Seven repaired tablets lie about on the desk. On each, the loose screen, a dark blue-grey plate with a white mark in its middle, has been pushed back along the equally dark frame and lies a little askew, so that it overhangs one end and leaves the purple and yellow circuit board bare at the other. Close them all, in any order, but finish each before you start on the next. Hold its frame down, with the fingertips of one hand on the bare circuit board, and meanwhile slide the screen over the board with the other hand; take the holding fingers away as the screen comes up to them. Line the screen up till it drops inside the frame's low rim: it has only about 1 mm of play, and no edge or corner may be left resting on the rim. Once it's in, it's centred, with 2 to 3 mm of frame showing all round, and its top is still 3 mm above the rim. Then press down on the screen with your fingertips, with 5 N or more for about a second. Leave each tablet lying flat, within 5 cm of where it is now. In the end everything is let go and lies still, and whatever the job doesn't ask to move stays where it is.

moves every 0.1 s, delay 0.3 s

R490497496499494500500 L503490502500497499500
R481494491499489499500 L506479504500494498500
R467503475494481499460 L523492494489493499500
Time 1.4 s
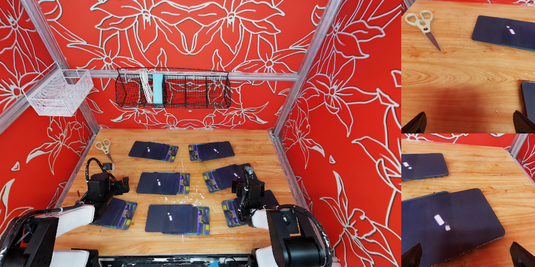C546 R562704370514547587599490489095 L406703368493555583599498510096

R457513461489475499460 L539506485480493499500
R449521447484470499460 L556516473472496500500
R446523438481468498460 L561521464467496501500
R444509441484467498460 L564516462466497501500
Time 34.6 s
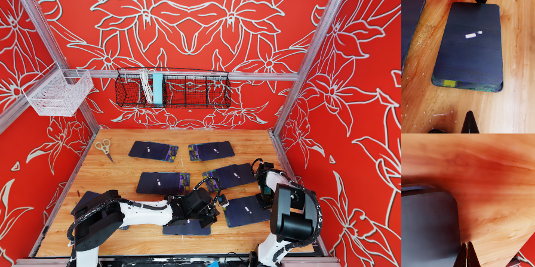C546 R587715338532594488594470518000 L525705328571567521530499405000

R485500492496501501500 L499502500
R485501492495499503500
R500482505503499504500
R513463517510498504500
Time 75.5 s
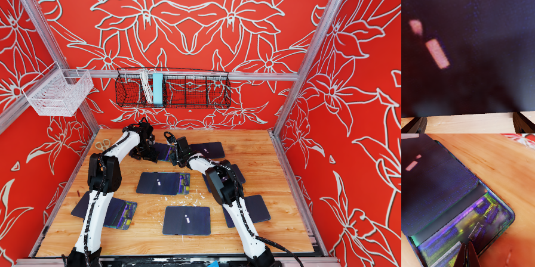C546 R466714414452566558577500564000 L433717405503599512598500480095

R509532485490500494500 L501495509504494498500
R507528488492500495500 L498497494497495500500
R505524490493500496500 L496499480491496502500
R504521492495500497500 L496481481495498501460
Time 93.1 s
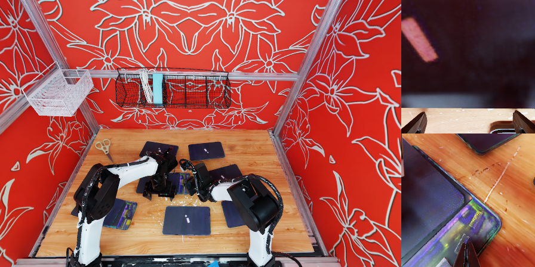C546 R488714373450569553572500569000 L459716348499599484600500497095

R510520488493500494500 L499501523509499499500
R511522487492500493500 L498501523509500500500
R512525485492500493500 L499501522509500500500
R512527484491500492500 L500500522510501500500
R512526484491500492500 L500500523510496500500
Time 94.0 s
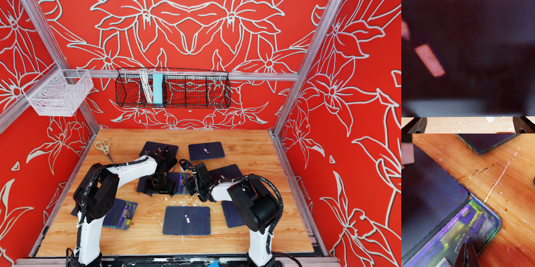C546 R488714373450569552572500569000 L459716353499600491600500497095

R511523487492500493500 L505497474489496500500
R509519490494500495500 L507485478494498498460
R507515493496501496500 L506473485499500496460
R505513494497500497500 L493467497504502496460
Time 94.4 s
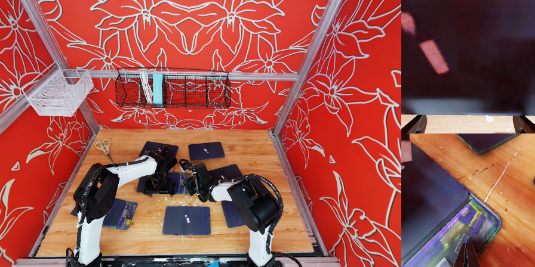C546 R488714373450568553572500569000 L459716352499599490600501502095

R505511495497500497500 L479461506506504497460
R505510496498501497500 L458466512506505499460
R504509497498500497500 L440476516504506502473
R503507498 L428489526500505503489
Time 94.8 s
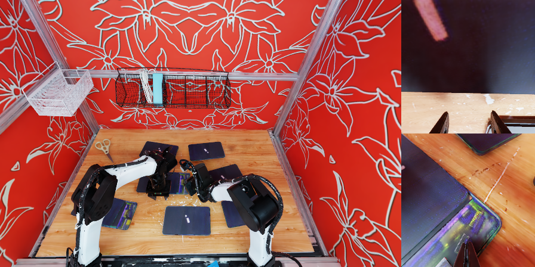C546 R488714373449568553572500569000 L458711348501599487600499501028

R503506499499500498500 L425496534498506503500
R502505499 L433497539497505502500
R502503500500500499500 L441499541497504501500
R501502500 L461504534498503501500
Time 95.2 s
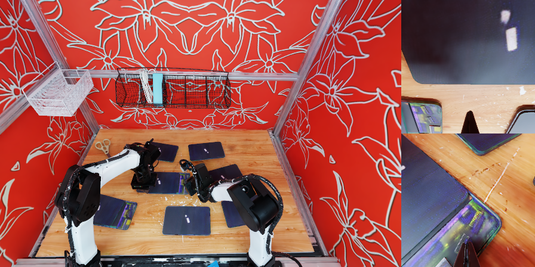C546 R488714373449568553572500569000 L441707354501599486600500501000

R500500501 L476508528499502501500
R500499502501500500500 L491516518
R500498503 L498523512501502501500
R499498501 L502522500499501500500
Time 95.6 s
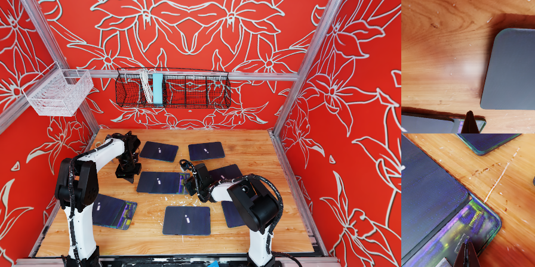C546 R488714373449568553572500569000 L421708367501599483600500504000

R498499498499499500500 L505519492497500499500
R498499499 L505512493
L505507498
L505504502
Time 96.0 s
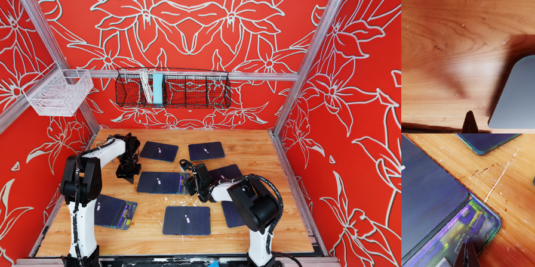C546 R488714373449568553572500569000 L421715367500598479600500503000

L504503502
L504503502
L504503502
L503503501
L502502500
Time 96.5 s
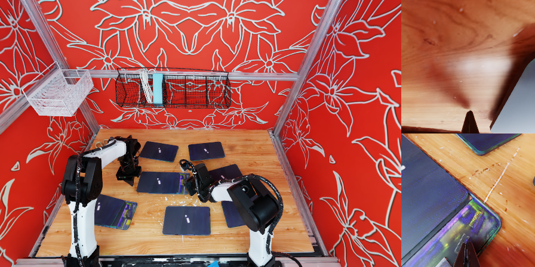C546 R488714373449568553572500569000 L421716366500598478600500503000

hold
hold
hold
hold
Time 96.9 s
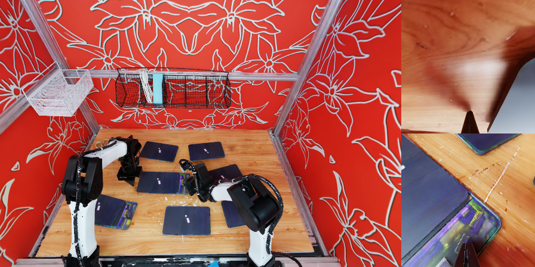C546 R488714373450569553572500569000 L422716367501598479600500502000

hold
R508517490495500495500 L502501502502499503500
R516534481489501490500 L504501504503498506500
R518538479488501489500 L507501505505498508500
R520541476486501488500 L509500506505498509500
R519540478487501489500 L509500505506498510500
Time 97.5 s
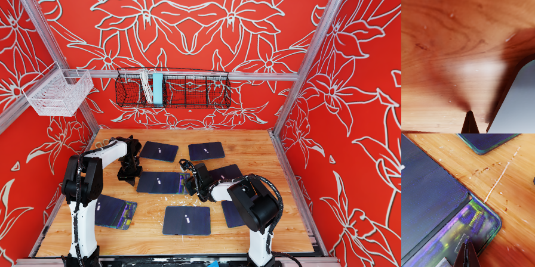C546 R488714373450569552572500569000 L423717367500598479600500503000

R519539478487501489500 L509499504506498511500
R518538479488501490500 L511499504507499511500
R517538479488501490500 L512498504507499510500
R504501496499500498500 L511498504507499509500
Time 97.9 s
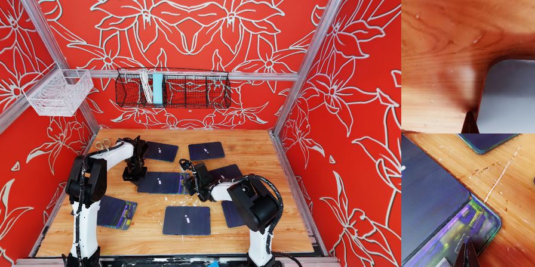C546 R488714373450569552572501569000 L427717367494598482600507504000

R490464514509500506500 L508498504506499508500
R489453514509499507500 L505498504506499507500
R488442513510498508500 L504498504506499507500
R492438511510499508500 L506497505507500507500
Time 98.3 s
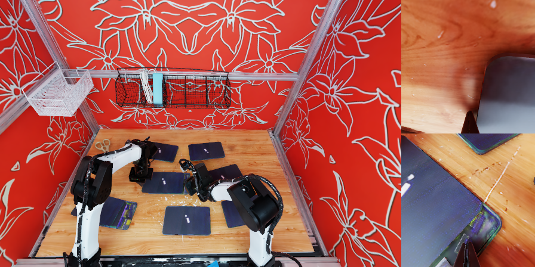C546 R488714373450569552572501569000 L433717367486598487599515503000

R494437509511499507500 L507497504507500508500
R504456497508498505500 L508496504508500508500
R513475486505497504500 L508496504508500508500
R518481481505497504500 L509496505509500508500
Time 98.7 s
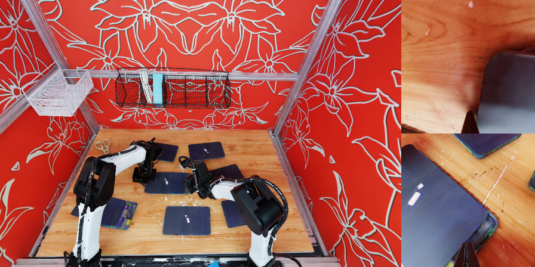C546 R488708372450570551573501569000 L436717367480598492598521504000

R519481481506498505500 L509495505509501508500
R511485489507499505500 L510496505508501505500
R504490495507500505500 L513497504507501502500
R498490502507500505500 L512498503505501500500
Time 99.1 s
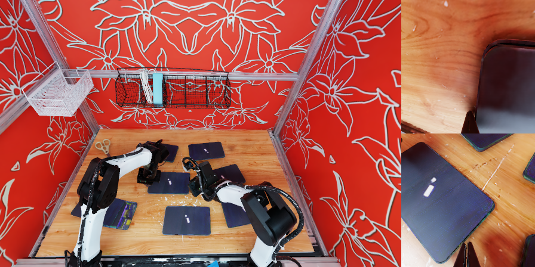C546 R495708364452573548572502569000 L440716367472596498596528503000

R495484508508500506500 L512499502504501499500
R491477513510500507500 L506479508504501495500
R491476514511500507500 L501459515505500491500
R491476514511500507500 L515461516510500486500
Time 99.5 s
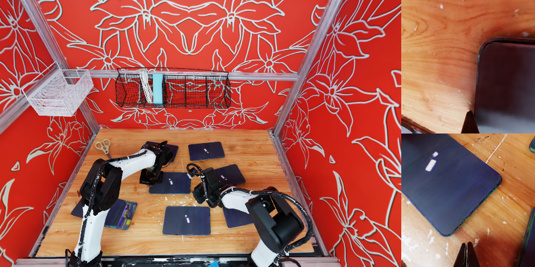C546 R499711360454576546572502569000 L441715366469595501595531503000

R491476514511500507500 L529466515516500483500
R492477513510500506500 L544468516526502479500
R493479511508500506500 L558470520534503475500
R494483509507500505500 L563471520537505474500
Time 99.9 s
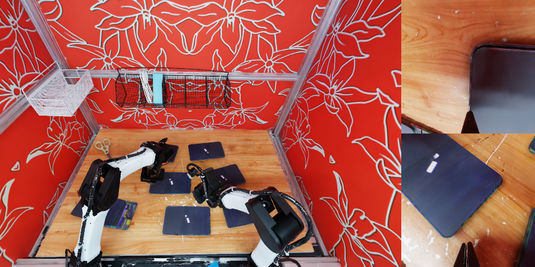C546 R498711360453575547572502569000 L445711369477597505597523504000

R496488506505500503500 L562470522539504475500
R498495503 L543476520531502481500
L528481518524500487500
L512494517515499494500
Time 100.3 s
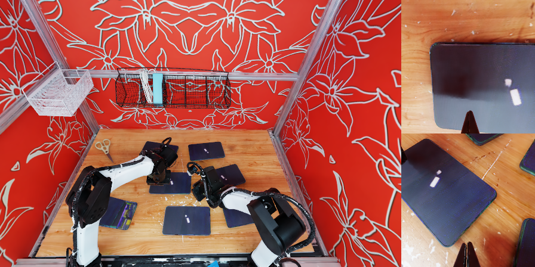C546 R497707363450570551572501569000 L458709367493596526600507502000

L503505514509498499500
L500505512506499501500
L499507510504499502500
L495508501500499503500
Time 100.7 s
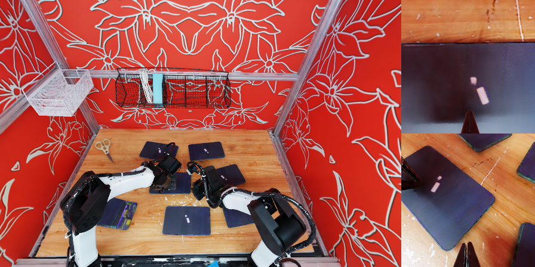C546 R496706363449568553572500569000 L465712366502592538600498499000

L491510493496500504500
L492517488493500505500
L492524483489501505500
L486535477486500507500
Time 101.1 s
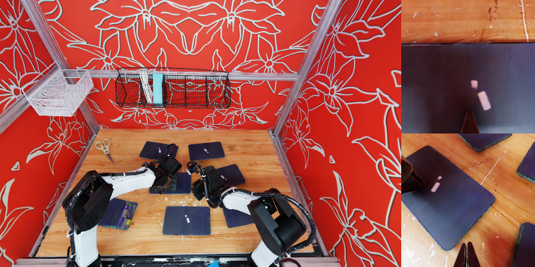C546 R496706363449568553572500569000 L465714367502592539600498500000

L479548471481500510500
L479548471482500510500
L479548472482500510500
L480547471483500510500
L480547471483500510500
L480547471483500509500
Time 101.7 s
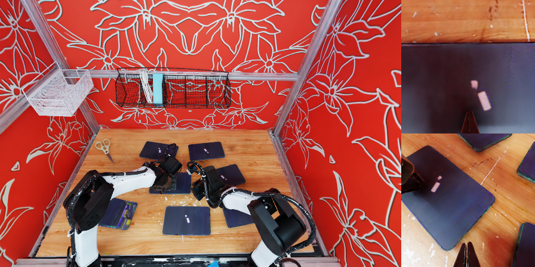C546 R496706363449568553572500569000 L465714367501593538600499500000

L479547472483500509500
L479547472483500509500
L480547471483500509500
L481547472484500509500
L481547473485500509500
L498501500500499501500
L514456526516499493500
L510450520514499494500
L506446511511499496500
L499465500506500499500
L492489491500500502500
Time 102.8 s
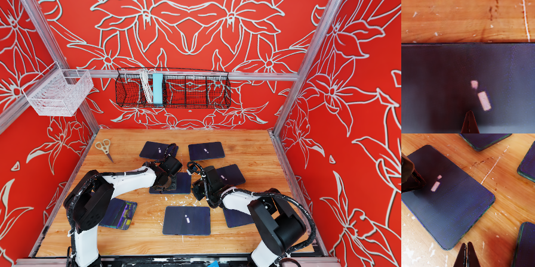C546 R496706363449569552572500569000 L466713367501593538600499500000

L491498493
L493498497
L498491503
L501488506504500499500
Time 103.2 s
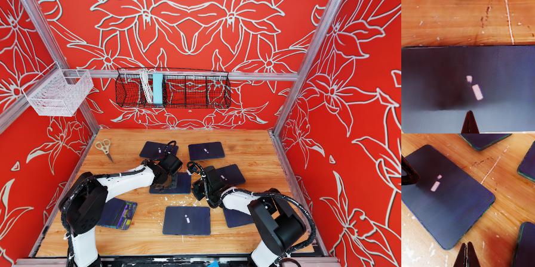C546 R497706363449569552572500569000 L466709365501592538600499499000

L501488506505500499500
L501488507505500499500
L501488507505500499500
L501488507505500499500
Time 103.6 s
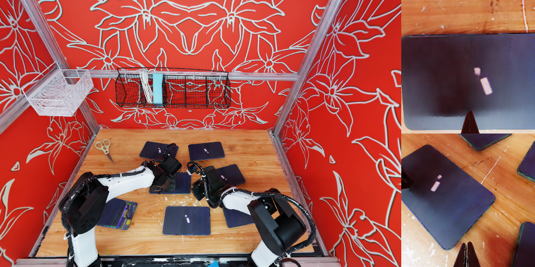C546 R497706363449569552572500569000 L464710364499593536600501499000

L502489506504500498500
L502490505504500498500
L501494504
L501498503
L500501501
hold
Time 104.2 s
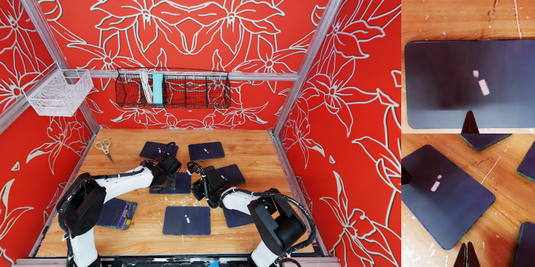C546 R497706363449569552572500569000 L464708365500592539600500500000

hold
L499502500
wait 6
R493493503501501501500 L495490497499503499500
R486487505502501503500 L490478495499505498500
R473480505504499504500 L476479494498508497540
R458473504506496506500 L462483494498508497540
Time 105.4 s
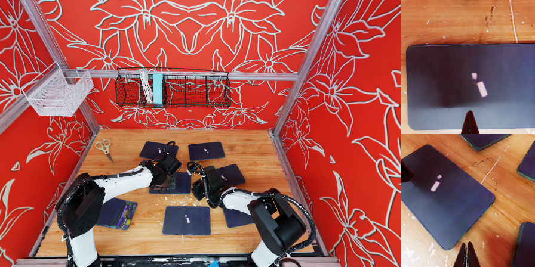C546 R497706363450569552572500569000 L465707365501592540600500499000

R440476492506492506500 L444496488493509500540
R431486481503489505500 L436505484490510502540
R423498466499485501500 L435507482489511502540
R419503461497484499500 L435505481490511501530
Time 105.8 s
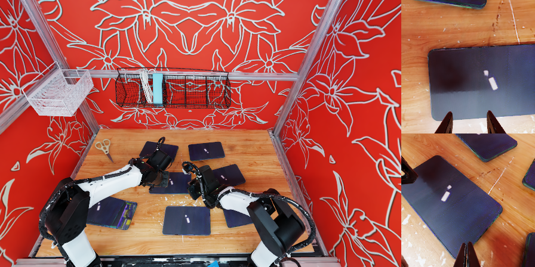C546 R489701362446566553570499572000 L456701365504591540600497495043

R416501459498483499500 L437503482491512501514
R415501458498483499500 L438502483491512500506
R415500455499480500500 L438493493494511500500
R413499451499476501500 L439485502497510500500
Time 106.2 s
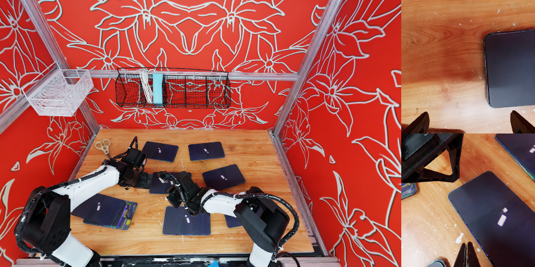C546 R465701350437566541555500584000 L432702362503595532600500492092

R425497459500479502500 L449494504496508500500
R437496467501483502500 L459504506495506499500
R455499482502489504500 L477525499494504498500
R465503492503493507500 L489543493493503497500
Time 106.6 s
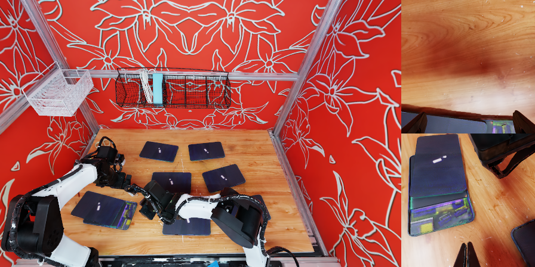C546 R437701335429566526535500594000 L409701361501596527599502489095

R484523494500496503500 L499540493495502496500
R496536493499497499500 L502533495497501496500
R503536496498499497500 L503522497498500497500
R508534500497502495500 L504518494496499498500
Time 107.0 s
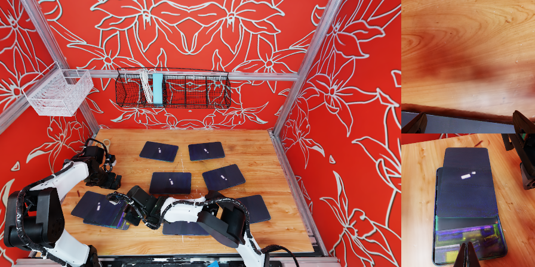C546 R424703329425564519525499597000 L399709359501598522599502487095

R503521502498502498500 L504514493495499498500
R499511503 L504512494496499498500
R497507502 L503510495497499498500
R497506502 L503509495497499498500
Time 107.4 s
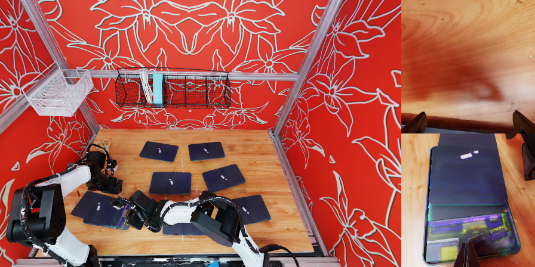C546 R427711328429568518525500597000 L399713359501598521599502487095

R497506502 L503507496497499498500
R497506502 L503507496497499498500
R497506501 L502507496497499498500
R498504500 L502505496498499498500
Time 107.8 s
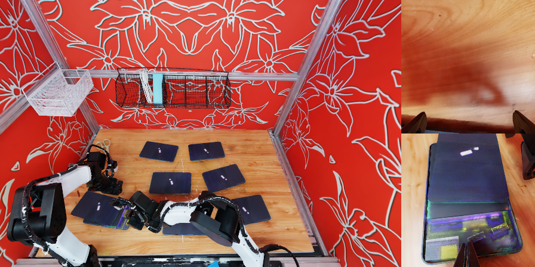C546 R427712328429568518525500597000 L399714358501598520599502487095

L502503497
L502501499
L502499500
hold
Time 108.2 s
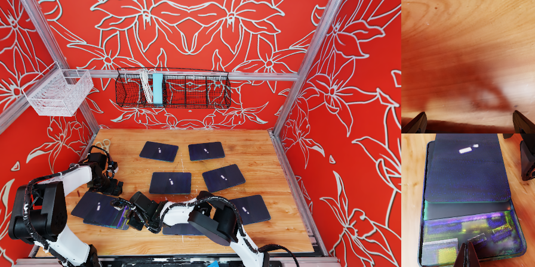C546 R426714328429568518526501597000 L399715357501598518599501488095

hold
hold
hold
hold
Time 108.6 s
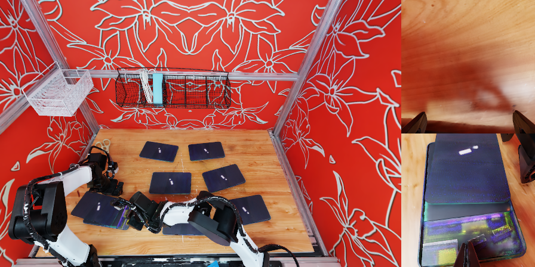C546 R426714328428567518526501597000 L399715357503598518599500488095

R505507499500500497500 L498501494497500501500
R509514498499500494500 L496502488494500502500
R510516497499500493500 L494502484492501503500
R511518496498499492500 L492502481491501504500
R513520496498499492500 L491502481491501504500
R514522496497500491500 L491502480491501504500
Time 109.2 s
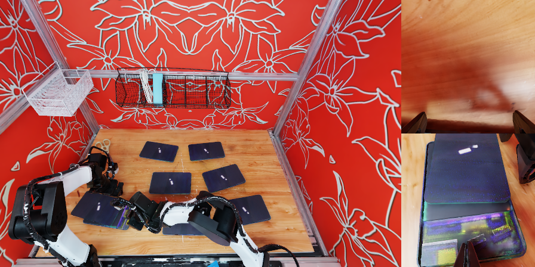C546 R426714328428567518526501597000 L400716355503599515599499488095

R515525494497499490500 L491501480491501504500
R516527493497499489500 L492501480491501504500
R518529493496499488500 L493501482491503503500
R519531492496499488500 L493501481491504503500
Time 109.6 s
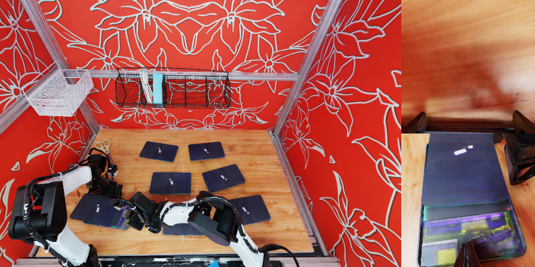C546 R426714328428567518526501597000 L399716352502600510599499488095

R516528494497499490500 L494500485493505503500
R513524494498499491500 L494500488494505503500
R510521496498499493500 L501498504501504500500
R508517497499499495500 L508497520509503497500
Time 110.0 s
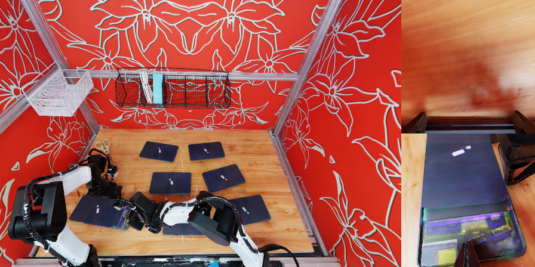C546 R426714328428567518526501597000 L399716352502600509599500486095

R507516498499500495500 L509488522507503497460
R507515497499499495500 L509479522505503498460
R507513497499499495500 L494463518506505501460
R506512498500499496500 L481452513508507502460
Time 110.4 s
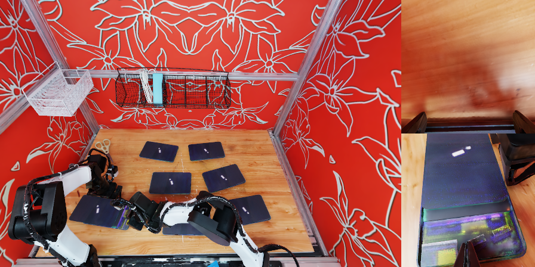C546 R426714328428567518526501597000 L399716353503599511599499485086

R505511498500499496500 L458469499502508503460
R504509498500499497500 L441486490497508503472
R504508499 L423497479492507507489
R503506499 L415501472489507510500
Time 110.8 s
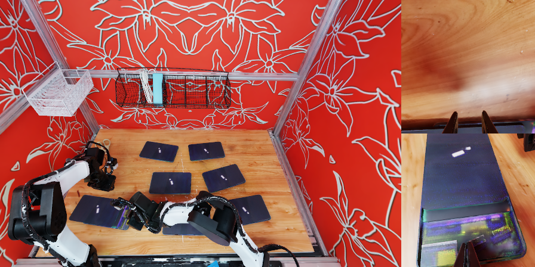C546 R426714328428567518526501597000 L397708359503599517598500481020

R503505499500499498500 L419500466489506511500
R502503499 L426497464490505511500
R501502500501499499500 L451509466491504508500
R500501500 L471521469492503506500
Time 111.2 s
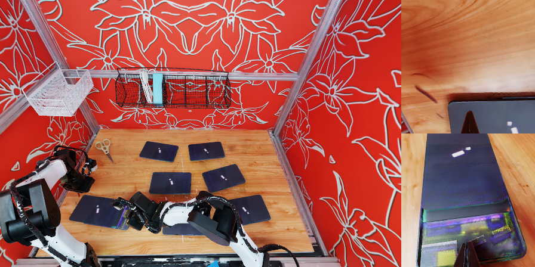C546 R426714329428567519526501597000 L372707352499599511598503483000

R499499500501499500500 L487525478494503504500
R499498500 L495525486496503502500
R500499500 L500517494498502500500
R501499499500499499500 L505513498498501498500
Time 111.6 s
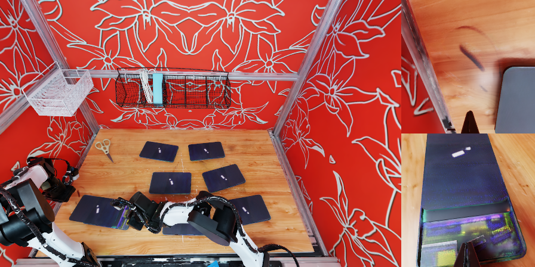C546 R426714329428567519526501597000 L357710341493600504598508484000

L505508498
L504506498
L502504498
L502503498
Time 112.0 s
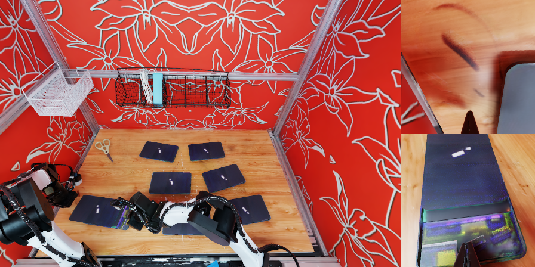C546 R426714329428567519526501597000 L358715339494600501598506482000

L502503498
L502503498
L502503498
L501502498
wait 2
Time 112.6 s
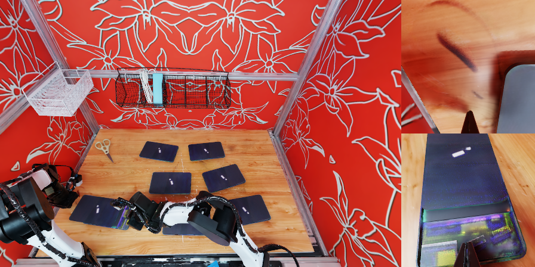C546 R426714329428567519526501597000 L358716339495600500598505482000

hold
R512518496497501492500 L507500498499500499500
R523536492495502486500 L513500496497499497500
R527544491495502483500 L518500496497499495500
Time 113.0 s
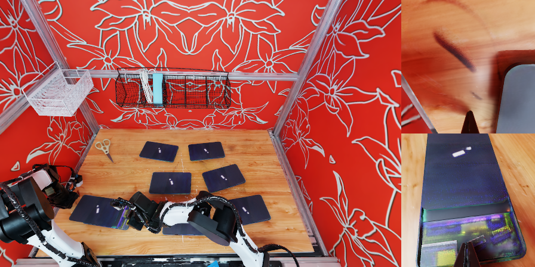C546 R426714329428567518525500597000 L359716338495600500598505482000

R532552489494502481500 L521498497497499494500
R531551491494502481500 L521498497496499494500
R531550492494502482500 L521498496496499494500
R530549492494502482500 L521497495495499494500
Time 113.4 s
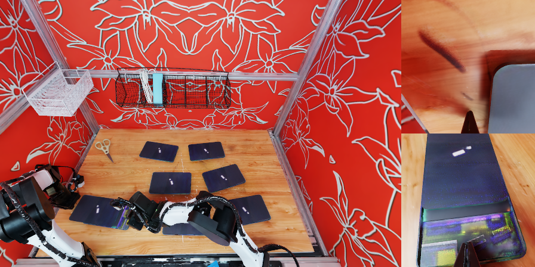C546 R426714328429568518525500597000 L361717338498600498598502482000

R531550492494502482500 L521497495495499494500
R529549491494502483500 L522497495495499494500
R529548492495502483500 L521497495495499495500
R507502499499501497500 L519497495496499495500
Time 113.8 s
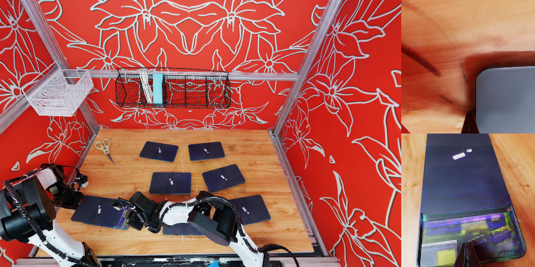C546 R426714328429568518525500597000 L367717337503600495598496483000

R486457507504501510500 L517497496496499496500
R485444507504500511500 L516497495496499496500
R484431506505500513500 L515497495496500496500
R490434504504500511500 L516496494496500495500
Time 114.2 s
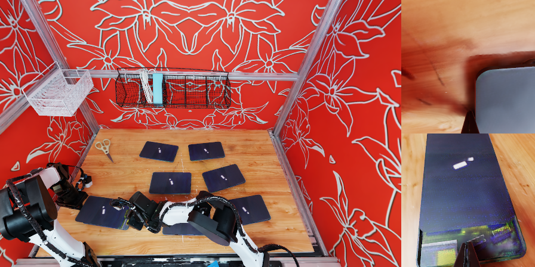C546 R426714328429568518525500597000 L372717337506599492598492483000

R498446501503500508500 L517496494496500495500
R514472499501500503500 L517496494496500495500
R526492496500499500500 L517496495496500495500
R531495494501499502500 L515496495496500496500
